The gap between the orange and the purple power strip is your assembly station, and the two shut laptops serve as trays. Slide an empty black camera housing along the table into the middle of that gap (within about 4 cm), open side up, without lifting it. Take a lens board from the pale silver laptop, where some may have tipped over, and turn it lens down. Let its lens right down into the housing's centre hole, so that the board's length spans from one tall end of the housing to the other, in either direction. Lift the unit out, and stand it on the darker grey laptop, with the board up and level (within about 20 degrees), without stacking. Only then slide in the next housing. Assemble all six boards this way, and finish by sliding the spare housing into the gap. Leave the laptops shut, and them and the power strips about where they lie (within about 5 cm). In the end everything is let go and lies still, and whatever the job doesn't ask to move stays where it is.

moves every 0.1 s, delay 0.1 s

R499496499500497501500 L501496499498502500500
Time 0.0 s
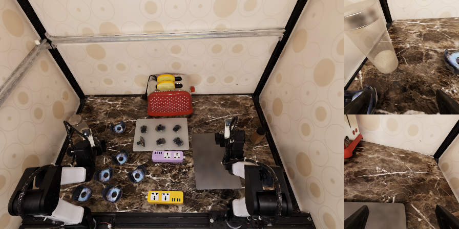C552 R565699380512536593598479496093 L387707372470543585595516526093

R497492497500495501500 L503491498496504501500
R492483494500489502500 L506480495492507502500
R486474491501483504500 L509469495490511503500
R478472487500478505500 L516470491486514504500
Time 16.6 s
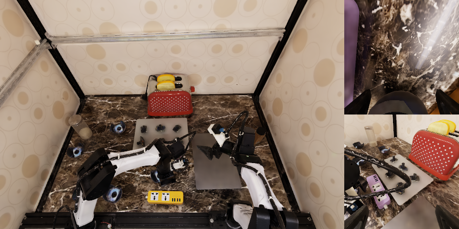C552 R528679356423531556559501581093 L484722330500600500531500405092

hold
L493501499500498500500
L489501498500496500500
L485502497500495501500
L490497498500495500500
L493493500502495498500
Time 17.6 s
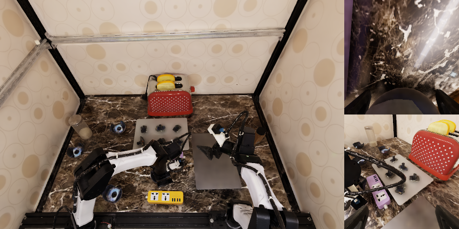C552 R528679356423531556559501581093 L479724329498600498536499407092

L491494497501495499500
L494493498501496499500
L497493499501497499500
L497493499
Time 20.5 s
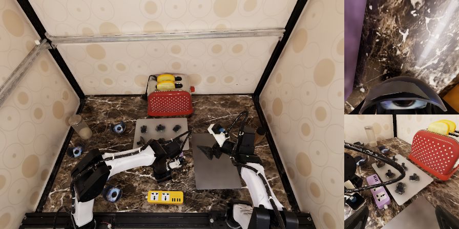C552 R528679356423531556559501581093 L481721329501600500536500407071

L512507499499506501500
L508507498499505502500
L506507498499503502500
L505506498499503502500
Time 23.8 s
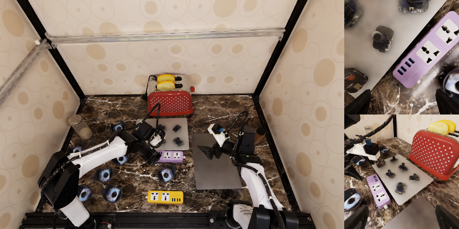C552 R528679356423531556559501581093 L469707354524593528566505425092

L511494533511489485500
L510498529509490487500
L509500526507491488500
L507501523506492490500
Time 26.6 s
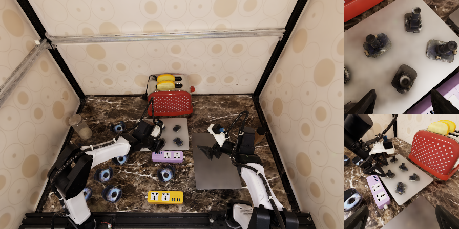C552 R528679356423531556559501581093 L474712372535581548581499441073

L510499510503500498482
L511500510503500498482
L511501510502500498488
L511500509502500498495
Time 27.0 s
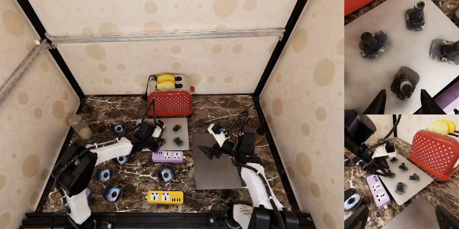C552 R528679356423531556559501581093 L475715373535581548581500442049

L512499509502501498500
L511499509502501498500
L510497507
L509496506
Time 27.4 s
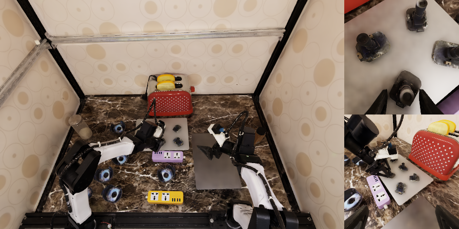C552 R528679356423531556559501581093 L476717375535580548581499442045

L508494504
L508494504
L508494504
L508494504
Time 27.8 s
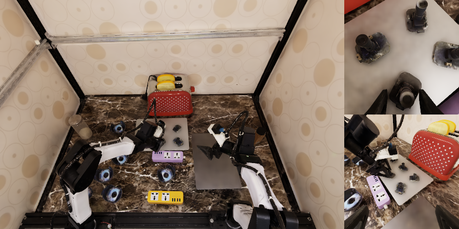C552 R528679356423531556559501581093 L476717375535580548581499442045

L507495503
L504498501
L502501499
L501501499
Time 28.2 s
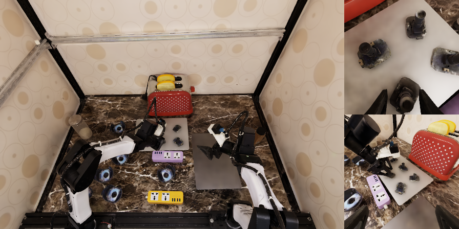C552 R528679356423531556559501581093 L477716377536579550581499442045

hold
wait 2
R499501499501500499491 L501500499500500500491
R497501499503500498491 L501500500500500500491
R493502498506499496486 L501500500500500500482
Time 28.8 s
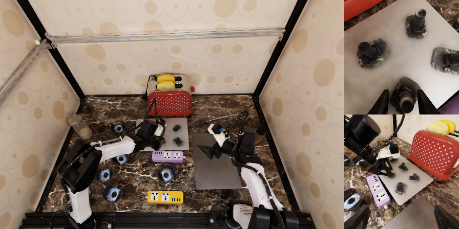C552 R528679356423531556559501581087 L477716377536579549581499442039

R491503497509499494490 L501500500500500500482
R489505496511500492494 L500501499500500500482
R488506497513500490500 L500501499500500500486
R488505498515500489500 L500497499499500500488
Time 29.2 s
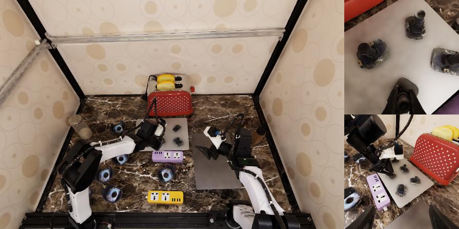C552 R524679354423530556556491582075 L478716377536579549581499442015

R488505499516501488500 L499493499498500499489
R488505500517502487500 L499487499494499496494
R488505500518502487500 L499483498490498494494
R489505501518502487500 L499480496484498490494
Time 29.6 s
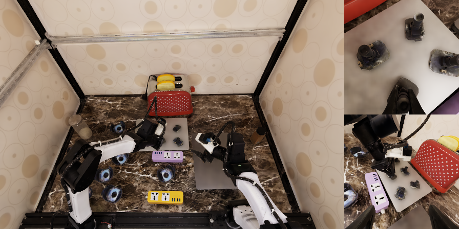C552 R517680351424530558551473582075 L479714377537579548581497442015

R490505502518502487500 L496480495480497488490
R490504502518502488500 L493484491476497486490
R490503502519503488500 L494488486473497486490
R490502501519503488500 L495493479472498485490
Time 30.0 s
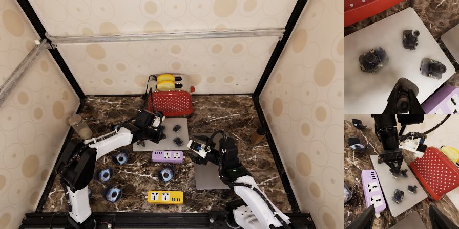C552 R512682350426529560545455577075 L479707379546580538582479447015

R490501501520503488500 L496495476471498485490
R490500502520503488500 L495496474470498485490
R490500503520503488500 L496494475471498484490
R490500503520503488500 L496491476471498484490
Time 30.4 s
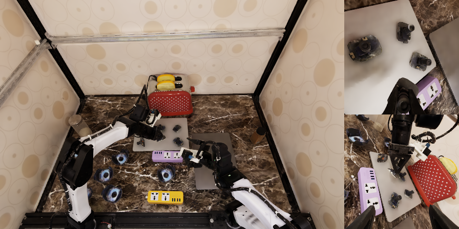C552 R506683348427527563536437569075 L478704375556580521579455457015

R490502503520503488500 L497490476471498483490
R490503503519503488500 L497488477472498483490
R490502503519503488500 L497488476472497483490
R490500503520503488500 L497487476471497483490
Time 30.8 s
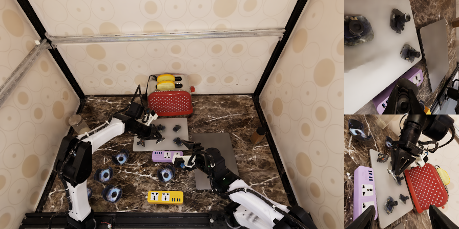C552 R500684346428525565526423558075 L477701371568573505572436473015

R490500502520503489500 L498485477471498483490
R490500502520503489500 L498485478471498482490
R490499502520503489500 L497484478472498482490
R490497502521503490500 L497482478472497482490
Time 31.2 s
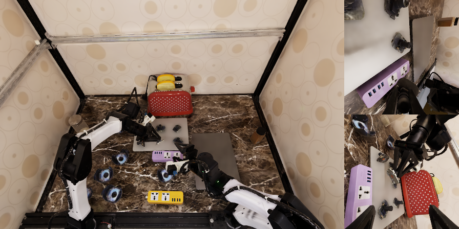C552 R495686345430523567514412545075 L477698367578562492562422493015

R490497502521503490500 L496482477471497482490
R490497502520503490500 L496484476470497482490
R489495502520503491500 L495487475469497482490
R489494504519503492500 L495487477470497482490
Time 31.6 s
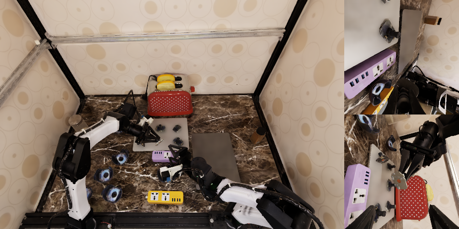C552 R489688343430519569502404529075 L477694363587547484549414512015

R488494505518503492500 L495486480472497482490
R485493513516503494500 L495485485477498485490
R482490519514503497500 L496485488483499487490
R484486520511503500500 L496486491488499490490
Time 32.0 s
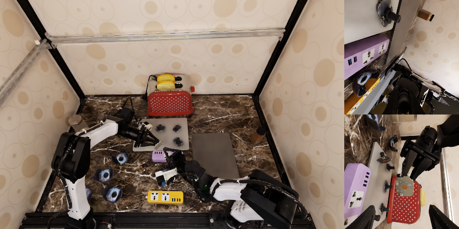C552 R485691344432518571491402517075 L476692359592532478538414533015

R487485518509502503500 L496491492491499493490
R490486516506502504500 L495492493493500494490
R490490516504502503500 L495491495495500495490
R491492514503502503500 L495491495496500495490
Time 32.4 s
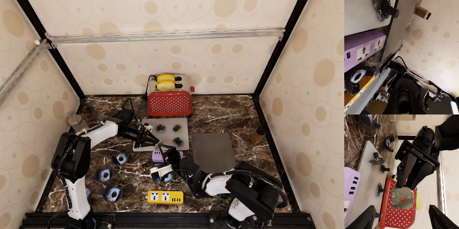C552 R479689348432515572490401511075 L477691358594527477534414538015

R494493513503502502500 L494492495496500496490
R497495511502502502500 L495493495496500497490
R497496511502502502500 L497495495497500498490
R496496511502502502500 L499496495
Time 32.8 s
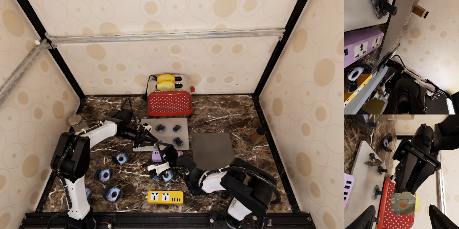C552 R477689350432514572491401510075 L476690358594524477531414541015

R495496512 L499497497
R497495510502501502500 L500495499
R498495508502501502500 L500495500
R499496506 L500496501
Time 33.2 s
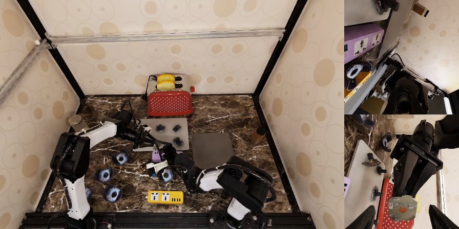C552 R476689353433513573491401510075 L475690357595522476531415543015

R499497505
R500496505
R500496505
R500496504
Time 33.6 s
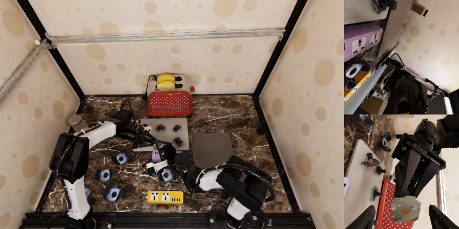C552 R476689353433513573491401509075 L475689356595522476531415542015

R499497502
hold
hold
hold
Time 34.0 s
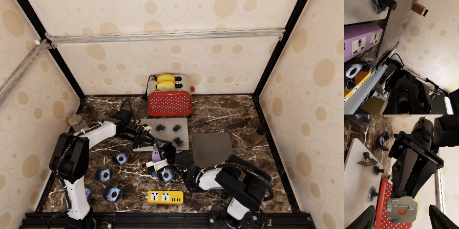C552 R476688354433511573492401508075 L475689356595522476530415542015

hold
R500501500500500500491
R500501500500500500491
R500501500500500500482
R500500500500500500482
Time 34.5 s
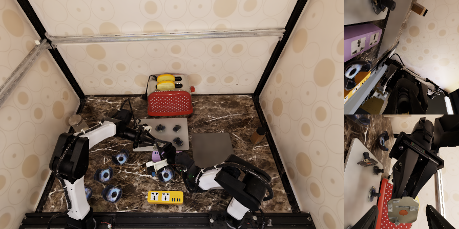C552 R476688354433511573493401508064 L475689357595522476530414542015

R500500500500500500482
R500500500500500500482
R500500500500500500482
R501500500500500500482
